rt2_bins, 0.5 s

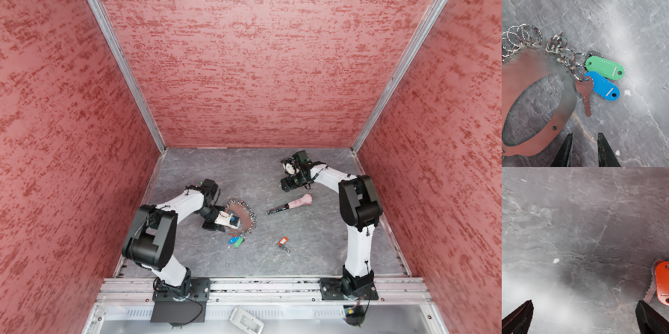R 453 -150 46, 35 18 -92, 43 -90 -1, 91. L 225 168 56, -12 -41 -90, -95 32 -2, 21. Camera -121 66 883, 63 -1 -77, -1 -100 1

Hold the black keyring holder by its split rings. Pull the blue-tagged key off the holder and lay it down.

0 101 179 128 130 125 149 0 128 128 128 129 128 128 200
